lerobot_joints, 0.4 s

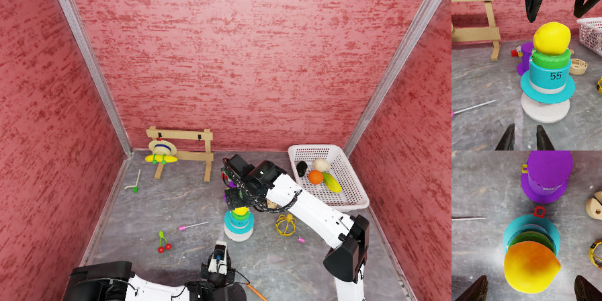R joints 47 115 118 -75 9 32, 320 9 204, 32 11 -94, 25 -97 -2, 74. L joints -83 79 23 13 -71 -41, 186 75 130, 97 -13 -22, -14 -99 -1, 17. Camera -97 72 888, 69 0 -72, 1 -100 2
{"right_j1.pos": 47.4, "right_j2.pos": 115.4, "right_j3.pos": 118.2, "right_j4.pos": -75.4, "right_j5.pos": 8.9, "right_j6.pos": 32.1, "right_grip.pos": 81, "left_j1.pos": -83.4, "left_j2.pos": 78.6, "left_j3.pos": 22.8, "left_j4.pos": 13.2, "left_j5.pos": -71.3, "left_j6.pos": -40.6, "left_grip.pos": 19}

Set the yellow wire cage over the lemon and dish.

{"right_j1.pos": 44.4, "right_j2.pos": 105.1, "right_j3.pos": 108.1, "right_j4.pos": -75.1, "right_j5.pos": 8.9, "right_j6.pos": 29.8, "right_grip.pos": 83, "left_j1.pos": -83.4, "left_j2.pos": 78.6, "left_j3.pos": 22.8, "left_j4.pos": 13.2, "left_j5.pos": -71.3, "left_j6.pos": -40.6, "left_grip.pos": 18}
